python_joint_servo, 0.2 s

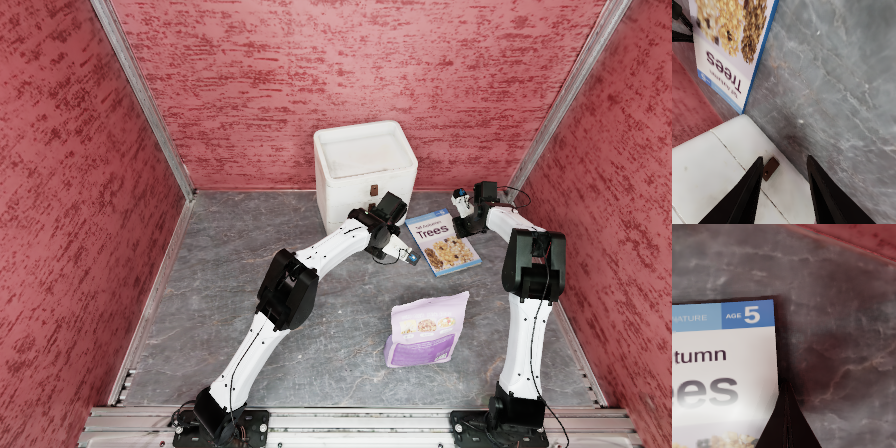R joints -7 138 107 -29 -5 -22, 573 -360 14, 49 2 -87, 25 -96 12, 0. L joints -42 142 129 -46 -4 88, 460 -90 83, 43 -30 -85, -67 54 -52, 49. Camera -123 60 879, 64 -1 -77, 0 -100 1
right.servo_j([-0.116, 2.412, 1.862, -0.509, -0.079, -0.379])
right.gripper.move(0.000)
left.servo_j([-0.726, 2.479, 2.252, -0.798, -0.062, 1.529])
left.gripper.move(0.049)

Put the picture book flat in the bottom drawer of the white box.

right.servo_j([-0.081, 2.381, 1.846, -0.598, -0.109, -0.368])
left.servo_j([-0.767, 2.552, 2.374, -0.964, -0.003, 1.586])
left.gripper.move(0.050)
